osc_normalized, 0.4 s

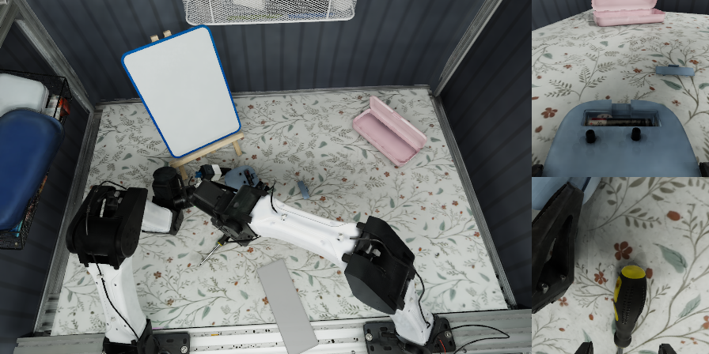R 270 94 71, 21 17 -96, -58 -77 -27, 37. L 404 101 37, 34 -92 -18, -94 -35 1, 88. Camera 19 10 836, 45 0 -89, -5 -100 -2

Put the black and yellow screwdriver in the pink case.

[-0.052, 0.068, -0.012, 0.043, 0.035, -0.077, 0.15, 0.000, 0.000, 0.000, 0.000, 0.000, 0.000, -0.76]
